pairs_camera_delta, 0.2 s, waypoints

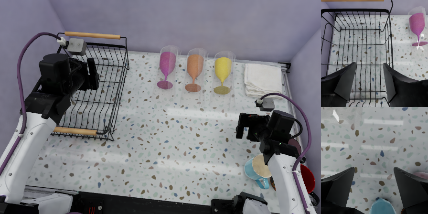R 352 84 818, 3 -32 95, 100 3 -2, 86. L -253 -114 718, 8 -57 82, 100 9 -4, 57. Camera 867, 0 -44 -90

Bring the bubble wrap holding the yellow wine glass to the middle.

R: position x=-30 y=-45 z=+22 rotation rx=+17.5 ry=+4.0 rz=+4.5 grip=+1 | L: position x=+0 y=+0 z=-1 rotation rx=+0.2 ry=+0.0 rz=-0.1 grip=-1
